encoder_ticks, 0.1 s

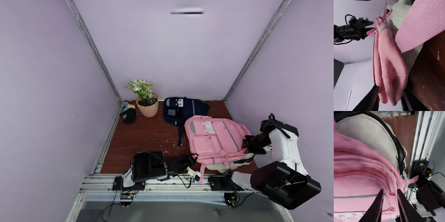R joints -36 76 69 -87 -1 57, 159 -416 164, -4 5 -100, -100 7 5, 25. L joints -79 118 31 84 -19 100, 143 -121 102, 51 -86 -5, 13 13 -98, 32. Camera -51 61 790, 64 1 -77, 0 -100 -1
1642,2912,2838,1062,2041,2701,25,1154,3391,2398,3008,1834,3185,32

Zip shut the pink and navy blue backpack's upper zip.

1637,2911,2847,1037,2016,2661,26,1156,3393,2399,2944,1848,3183,0
